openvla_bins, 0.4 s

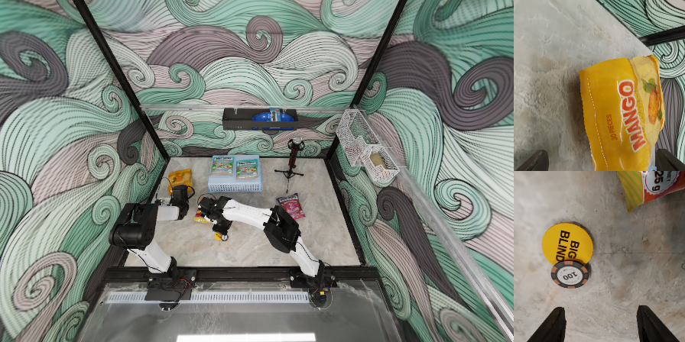R -156 274 839, -9 56 82, 35 -76 55, 52. L -438 136 965, -48 -20 86, 0 -97 -22, 76. Camera 894, 1 -64 -77

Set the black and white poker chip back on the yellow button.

120 132 128 124 132 124 148 122 127 130 137 133 119 214
